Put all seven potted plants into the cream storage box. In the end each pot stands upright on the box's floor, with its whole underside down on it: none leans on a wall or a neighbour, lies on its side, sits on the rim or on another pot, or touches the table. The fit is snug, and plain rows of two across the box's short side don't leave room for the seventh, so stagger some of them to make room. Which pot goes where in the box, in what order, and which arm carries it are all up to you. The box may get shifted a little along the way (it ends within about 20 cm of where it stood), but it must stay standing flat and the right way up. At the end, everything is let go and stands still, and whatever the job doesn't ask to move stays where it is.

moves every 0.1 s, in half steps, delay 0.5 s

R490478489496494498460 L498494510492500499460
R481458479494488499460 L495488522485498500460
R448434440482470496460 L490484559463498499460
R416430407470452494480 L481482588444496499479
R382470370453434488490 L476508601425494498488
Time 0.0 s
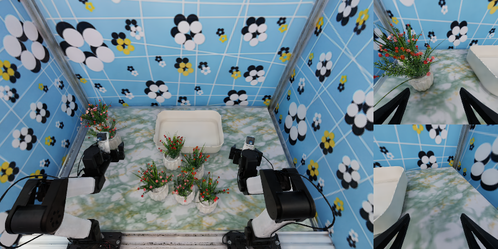C551 R569700374522535591597499477093 L410693377501532595600501498094

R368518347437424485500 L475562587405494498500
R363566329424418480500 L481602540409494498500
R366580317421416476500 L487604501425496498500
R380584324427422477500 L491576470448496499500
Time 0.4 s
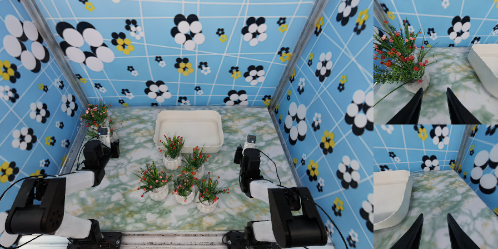C551 R564686368512535593599498487034 L410687387501541591600501499035

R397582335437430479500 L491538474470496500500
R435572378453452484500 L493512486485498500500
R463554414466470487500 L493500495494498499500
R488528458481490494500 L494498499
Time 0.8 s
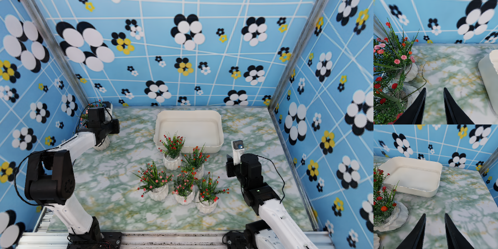C551 R541684347478555581595494530034 L407692404500570572600500500034

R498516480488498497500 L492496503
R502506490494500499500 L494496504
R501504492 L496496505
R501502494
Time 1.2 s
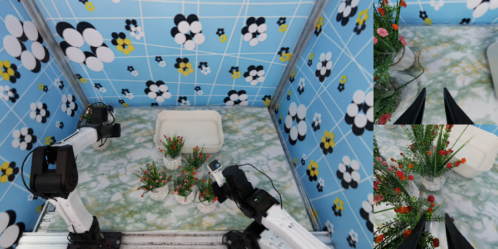C551 R526693326460574554579498562034 L407697400500578562600500500034

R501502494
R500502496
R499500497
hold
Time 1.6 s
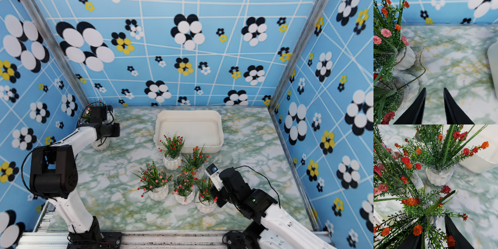C551 R526695324460577551578499563034 L406696400499578562600500501034

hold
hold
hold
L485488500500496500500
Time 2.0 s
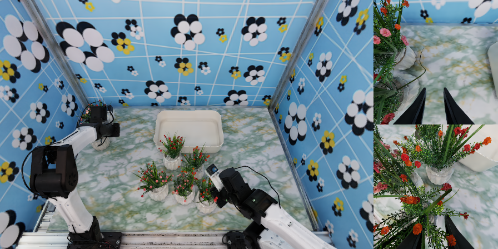C551 R526695324461577550578500562034 L406697400499579562600500501034

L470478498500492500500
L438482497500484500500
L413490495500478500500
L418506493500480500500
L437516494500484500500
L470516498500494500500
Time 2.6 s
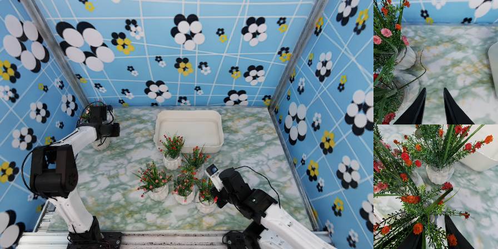C551 R526695323461577549578500563034 L405696400499579562600500502034

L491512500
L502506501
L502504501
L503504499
